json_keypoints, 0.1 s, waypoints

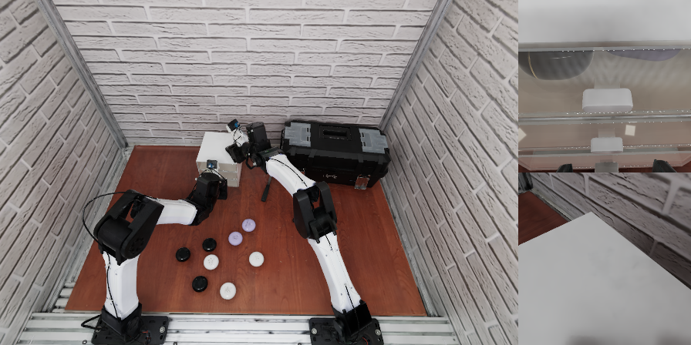R 601 49 157, 62 63 -46, 72 -69 2, 43. L 493 106 77, 89 -7 -46, -7 -100 1, 46. Camera -116 -48 884, 63 -1 -78, 1 -100 1
{"right": {"points": [526.7, -26.5, 213.0, 578.5, 71.3, 156.9, 623.9, 27.6, 157.9]}, "left": {"points": [387.0, 114.4, 131.6, 491.1, 73.2, 77.4, 495.8, 138.9, 76.5]}}

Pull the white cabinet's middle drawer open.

{"right": {"points": [527.2, -25.1, 209.8, 577.3, 72.2, 151.5, 622.5, 28.9, 151.6]}, "left": {"points": [399.9, 113.2, 133.9, 504.2, 73.5, 79.1, 508.4, 138.5, 78.7]}}
